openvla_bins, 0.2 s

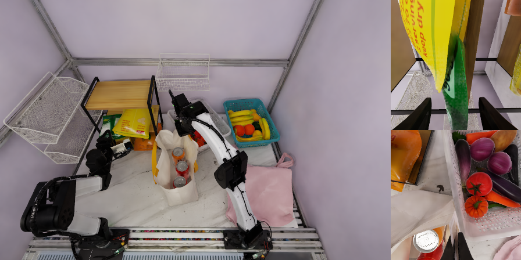R -45 6 861, -13 29 95, 93 -30 22, 3. L -420 30 868, -14 -76 64, -1 65 76, 55. Camera 883, 1 -63 -78

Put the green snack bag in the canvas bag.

128 127 128 128 129 127 65 128 128 128 128 128 128 33
